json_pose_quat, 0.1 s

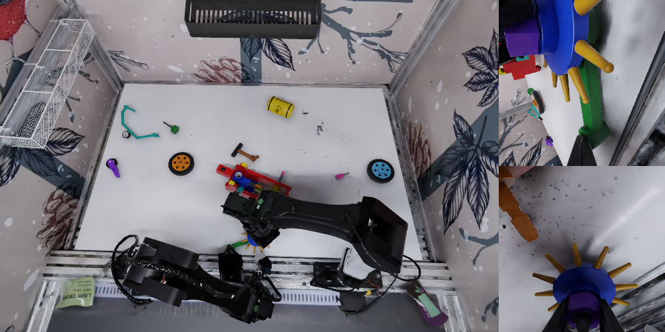R 101 -30 56, -1 6 -100, -74 -67 -4, 28. L 58 54 34, 80 15 -58, -58 -3 -81, 0. Camera -100 -22 908, 45 3 -89, 4 -100 -1
{"right": {"position": [0.101, -0.030, 0.056], "rotation": [0.028, -0.915, 0.403, 0.016], "gripper": 0.028}, "left": {"position": [0.058, 0.054, 0.034], "rotation": [0.366, -0.661, 0.592, -0.279], "gripper": 0.000}}

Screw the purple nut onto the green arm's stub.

{"right": {"position": [0.100, -0.030, 0.056], "rotation": [0.024, -0.916, 0.399, 0.019], "gripper": 0.039}, "left": {"position": [0.055, 0.052, 0.031], "rotation": [0.360, -0.669, 0.589, -0.274]}}
